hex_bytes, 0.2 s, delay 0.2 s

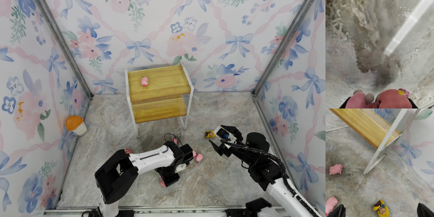R 231 681 377, -52 35 78, 65 -43 63, 79. L -1 867 240, -13 98 -12, 50 -4 -87, 57. Camera 907, -1 79 61, 100 2 0

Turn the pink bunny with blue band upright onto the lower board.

9D86D1843864A084D62498948375B566EAACA066B3
